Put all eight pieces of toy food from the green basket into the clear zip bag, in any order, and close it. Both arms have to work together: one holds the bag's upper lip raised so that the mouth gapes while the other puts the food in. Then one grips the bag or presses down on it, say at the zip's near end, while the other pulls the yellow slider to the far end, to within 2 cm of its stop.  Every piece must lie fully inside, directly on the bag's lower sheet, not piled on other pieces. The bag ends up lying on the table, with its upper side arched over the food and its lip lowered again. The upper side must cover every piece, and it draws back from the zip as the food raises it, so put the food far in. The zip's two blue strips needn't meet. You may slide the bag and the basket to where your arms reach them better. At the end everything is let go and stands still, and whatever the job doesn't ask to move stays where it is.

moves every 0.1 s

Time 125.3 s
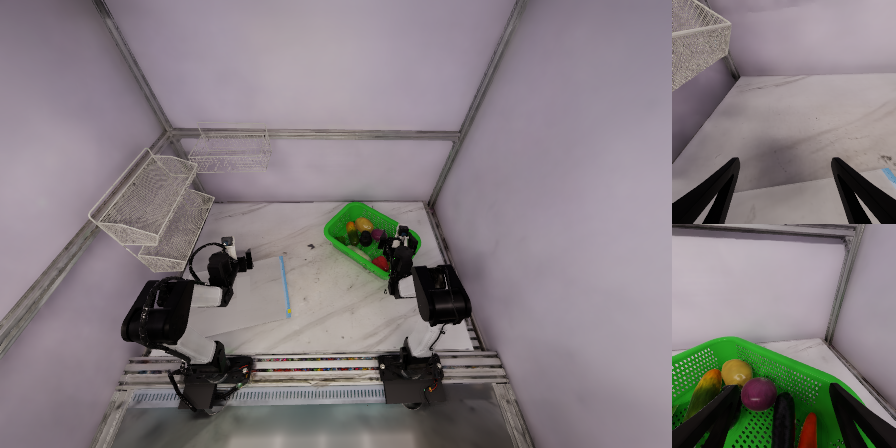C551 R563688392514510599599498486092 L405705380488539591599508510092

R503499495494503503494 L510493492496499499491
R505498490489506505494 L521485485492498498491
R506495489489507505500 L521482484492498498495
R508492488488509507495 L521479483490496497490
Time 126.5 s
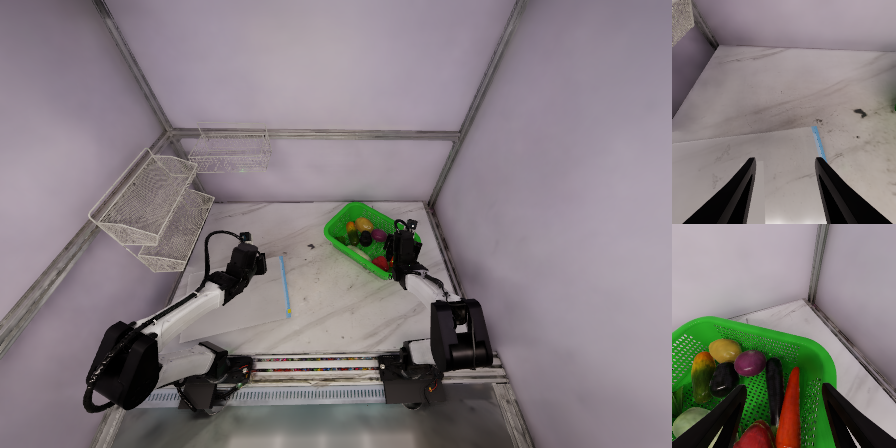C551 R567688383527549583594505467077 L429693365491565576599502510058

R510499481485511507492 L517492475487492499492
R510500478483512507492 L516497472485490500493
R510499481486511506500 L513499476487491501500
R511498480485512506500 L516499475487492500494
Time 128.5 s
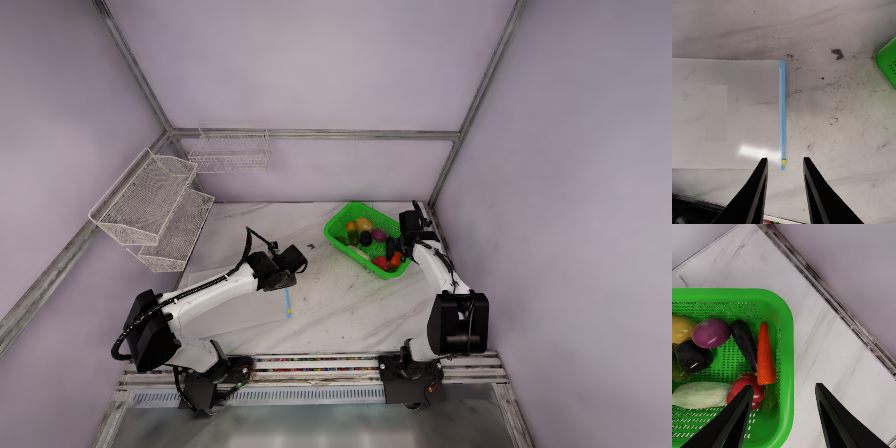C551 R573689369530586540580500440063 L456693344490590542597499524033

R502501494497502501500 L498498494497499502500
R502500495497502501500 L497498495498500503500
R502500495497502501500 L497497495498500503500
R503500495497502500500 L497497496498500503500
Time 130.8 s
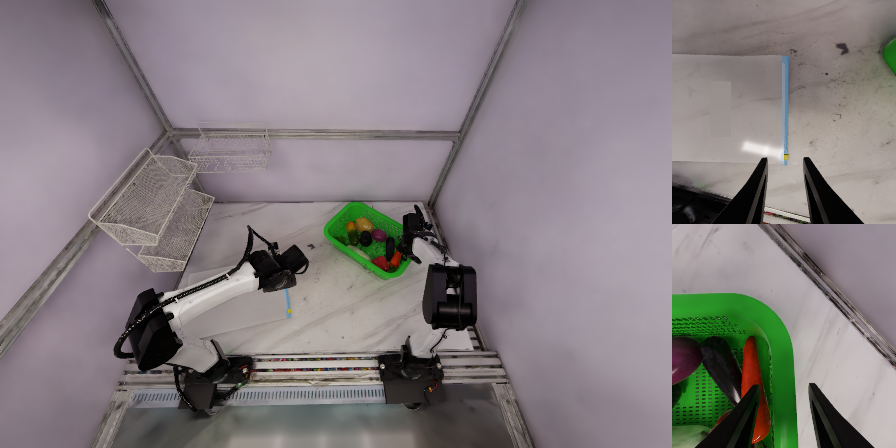C551 R581704378532588536577498436046 L456692342488591540597502525033

R497504502501497501482
R497505500501497501482
R498505499500497501482
R498505499500498501482
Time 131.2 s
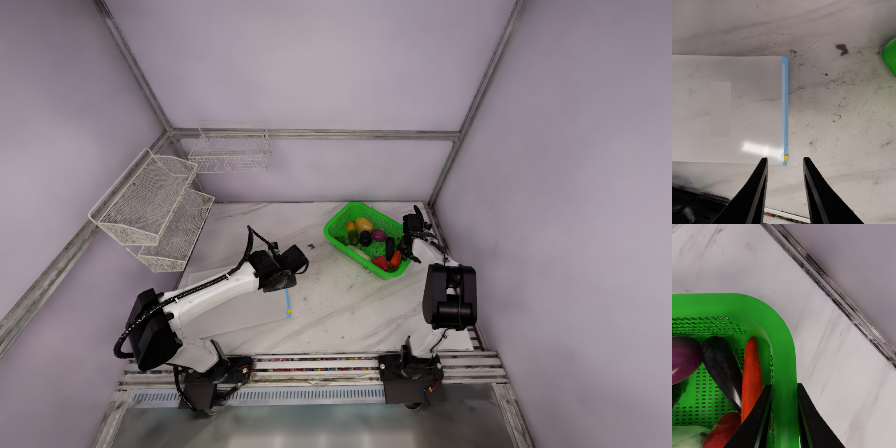C551 R581705378531588537578498437024 L456692342488591540597502525033

R498502499500499501485
R498502499500499501491
R498502498500500501491
R500495487500504501491
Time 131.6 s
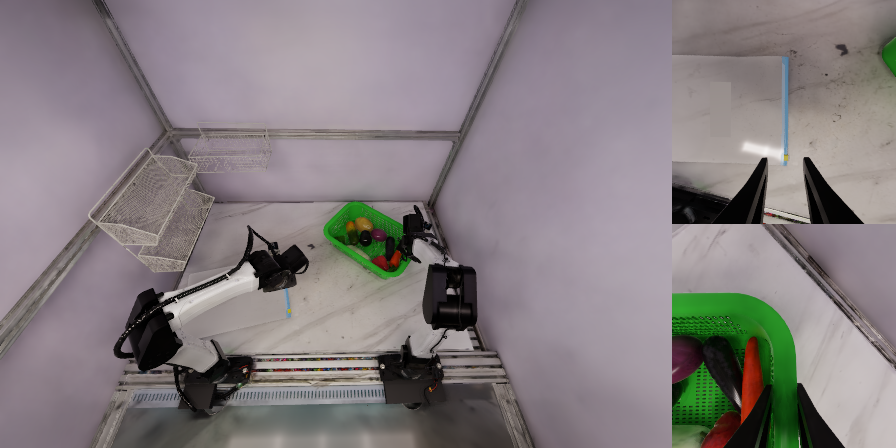C551 R581705378531587538579499438023 L456692342488591540597502525033

R502487476499508501490
R504488462499514501490
R506488453498518500490
R508489454499519499490
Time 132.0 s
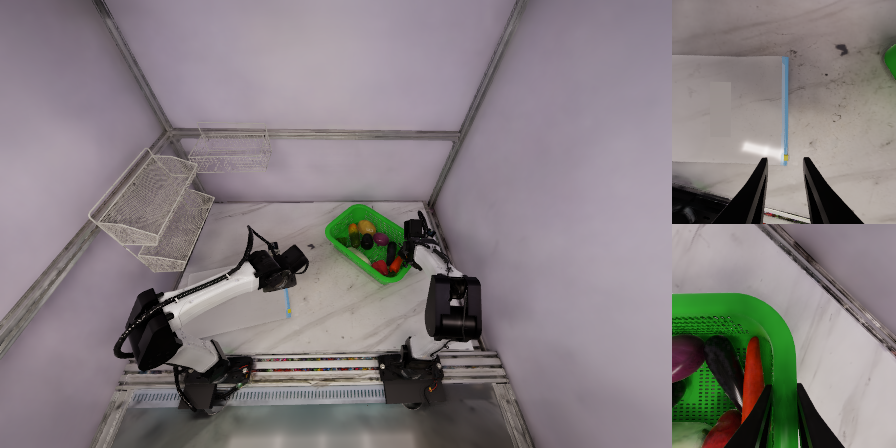C551 R580704369531589534573501431023 L456692342488591540597502525033

R509489453499521497490
R510489452500523496490
R511489457500522496490
R510489455500523495490
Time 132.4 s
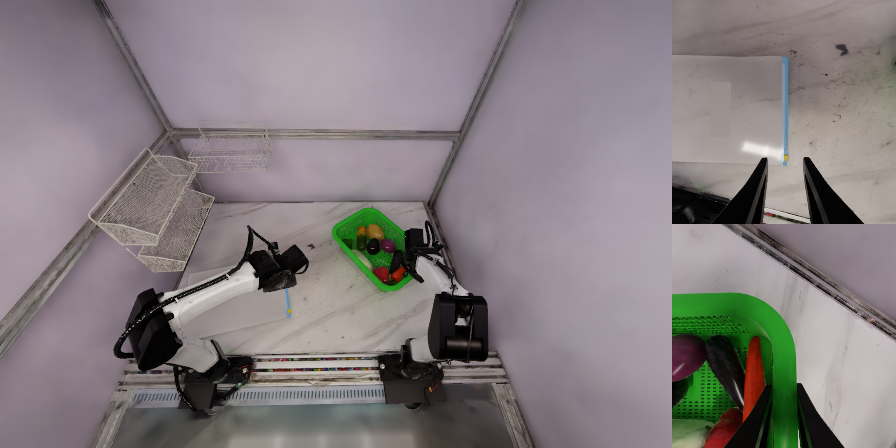C551 R581704356535589528560501420023 L456692342488591540597502525033

R510490453499525495490
R509491458499522495490
R508491455499524495490
R508491451498525495490
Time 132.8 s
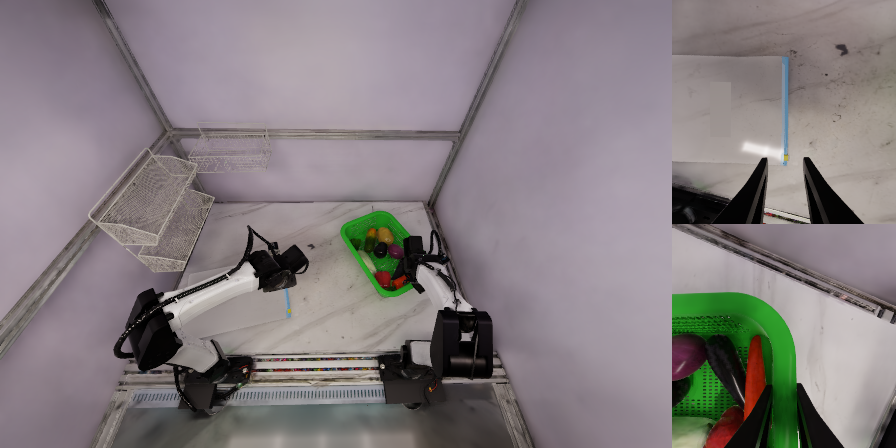C551 R581703345539590521543502410023 L456692342488591540597502525033

R507491458498521494490
R507491455497523494490
R506491452497526494490
R505496447497529494507
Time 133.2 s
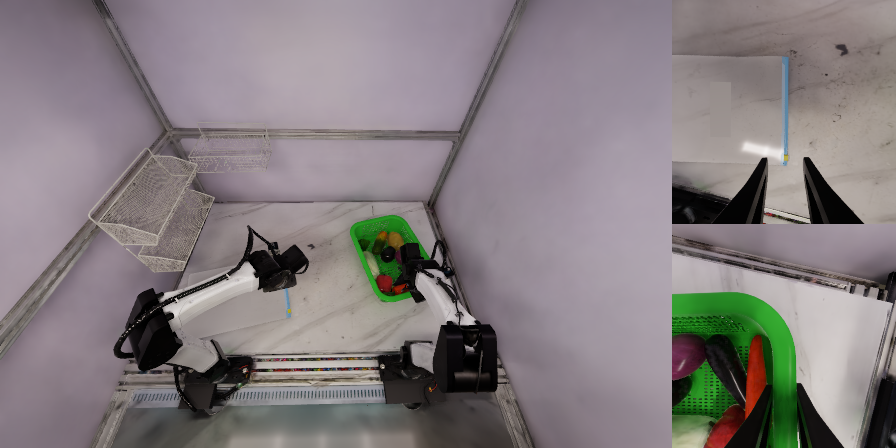C551 R579703335542590513525503403023 L456692342488591540597502525033

R504499444497531493500
R506499456496524493528
R509497469496516492528
R503481481496509492524
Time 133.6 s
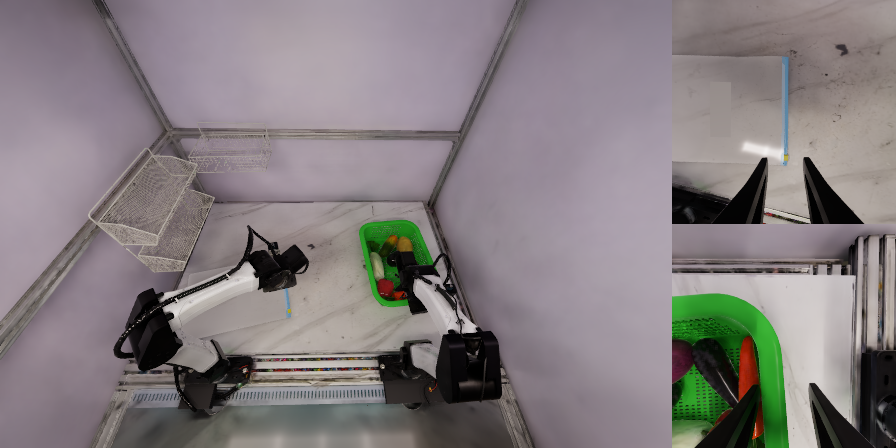C551 R578705325544590504505501400052 L456692342488591540597502525033

R495467488497504493508
R489455491497502493505
R490452499498495494506
R492457502496489494505
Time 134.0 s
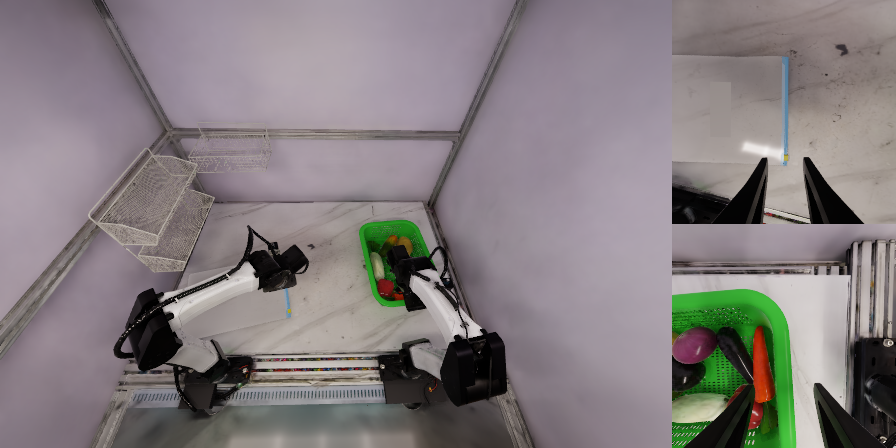C551 R572695327543590508508505400061 L456692342488591540597502525033

R497468504494483494505
R499474508493479494500
R501480510493477494505 L499514504
R500481512494476494500 L499529509
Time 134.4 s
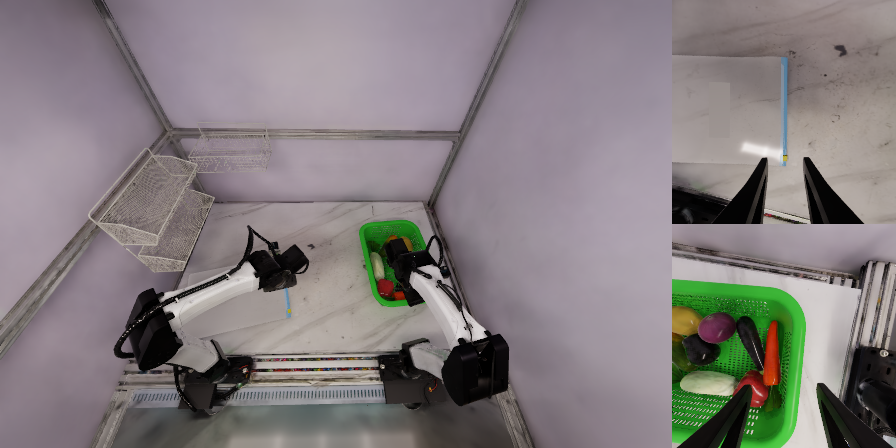C551 R570689331541590514526502404067 L456693343489591540597501525033

R500484510495480495500 L498532509
R499484513497480496500 L496539510
R497483516497479497500 L498539512
R497485515498482498500 L499534511
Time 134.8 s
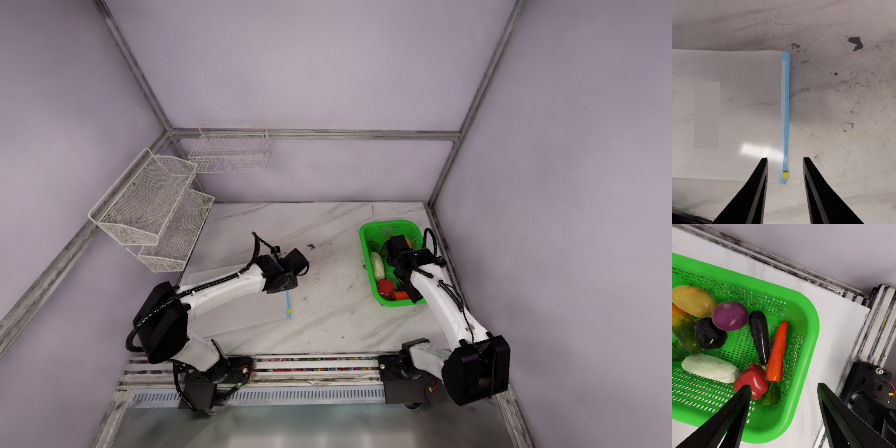C551 R568687335539590519545499411068 L455704346487591539597503526033

R496484517499481498505 L499538512
R496485517498480498505 L501538513
R497485515499483498500 L501533511
R496484518499481499500 L500532511
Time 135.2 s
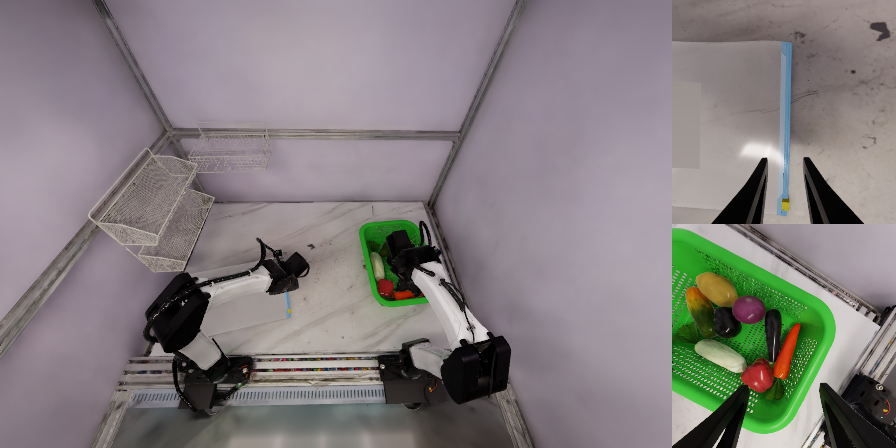C551 R567685339535590525560499420072 L454715349486591539596504526033

R495484518499481499500 L500528512500502498500
R496485516499483499500 L499524509
R495485517500482499506 L498522506
R495485517500483500506 L499519504499502498500
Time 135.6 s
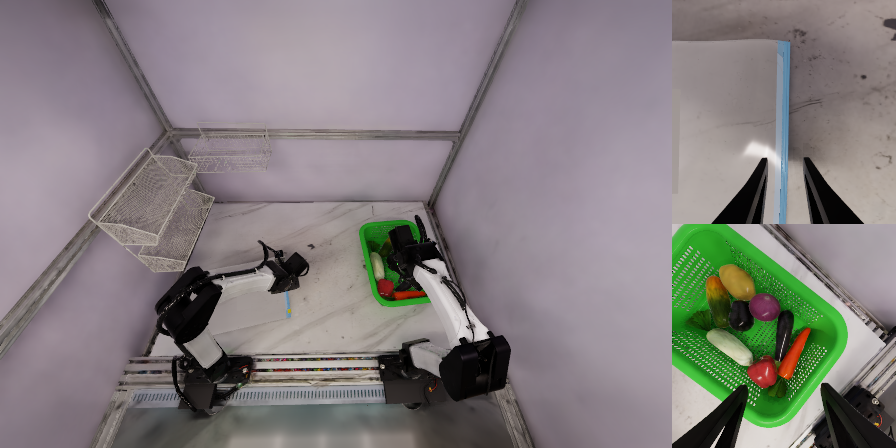C551 R565683343530591529572498431076 L454721353486590541596503526033

R495485517500483500500 L500518503499502498500
R497487514501488500500 L499515500498502498500
R497488512501489499500 L499513497498502499500
R497488511501490499500 L499511496498502499500
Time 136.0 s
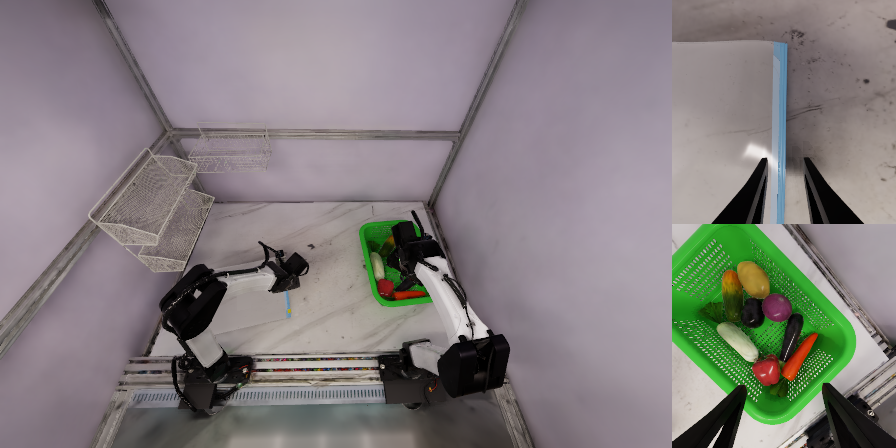C551 R564681346525592531581499441077 L454723355487590542597502526033

R497487512501490499500 L499512494497502499500
R498486513501490500500 L498513493497502499500
R498486513501490500500 L498513493497501499500
R498487511502492499500 L498512493497501499500
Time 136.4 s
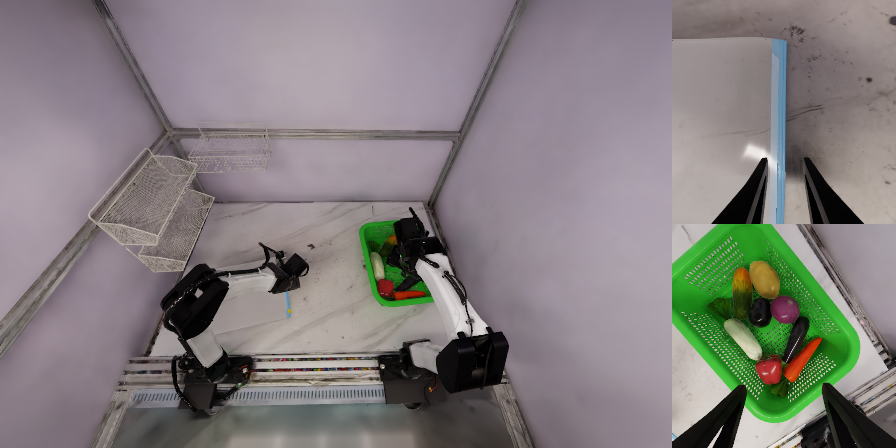C551 R563680349521592533586499448077 L454725355487590542597501526033

R498489508502494499500 L498511494496501499500
R499490506502497499500 L498509494496501499500
R500490505 L498508493496501500500
R501490505 L498508493497501499500
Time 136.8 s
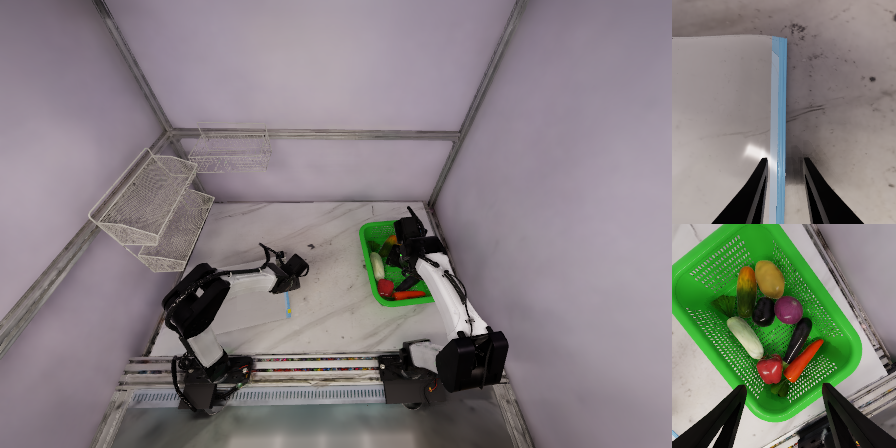C551 R563680350520592533587499451077 L454726355487590542597502526033

R501490505 L499507493497502499500
R501492504 L498507494497501499500
R501496501 L498506494497501500500
R502499499 L498505494497501499500
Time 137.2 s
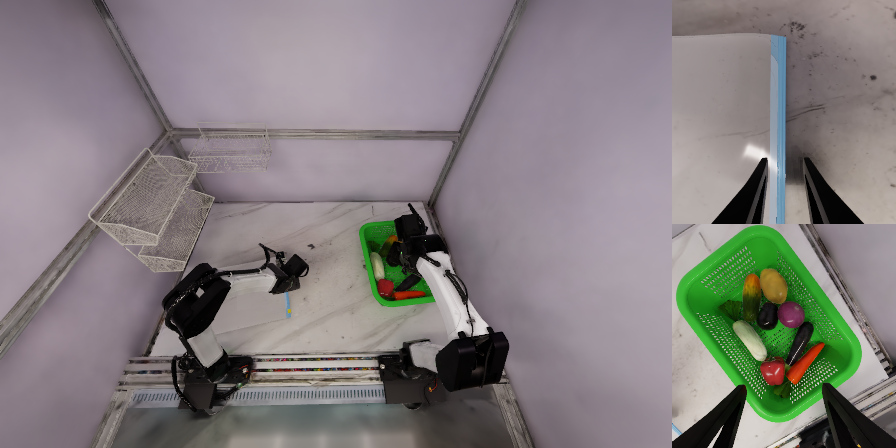C551 R562677351519591536588500452077 L454726355488590542597502525033

R502500499 L498505494497501499500
R502500499 L498505494497501499500
R502500499 L498505494497500500500
R502500498 L499505494497500500500
